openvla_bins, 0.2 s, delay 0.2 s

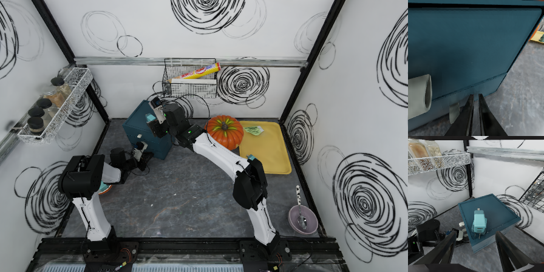R -207 -69 795, -69 -27 67, 68 -55 48, 69. L -284 99 998, 61 -32 72, 76 50 -43, 10. Camera 887, 1 -64 -77

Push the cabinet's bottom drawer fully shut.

128 128 128 128 128 128 195 125 131 113 128 128 127 34
